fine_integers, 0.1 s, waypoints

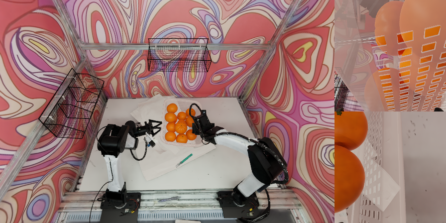R 392 -166 102, 71 -15 -68, -10 -99 11, 81. L 384 106 125, 28 -96 2, 13 1 -99, 75. Camera -119 65 881, 63 -1 -77, -1 -100 0
39236,-16595,10159,27583,-690,11770,8094,38355,10588,12495,-1543,20069,-20192,7494

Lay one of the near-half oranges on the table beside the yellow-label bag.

38046,-15949,15004,28615,1201,10834,9182,38596,14366,12933,-6175,20789,-20356,8784
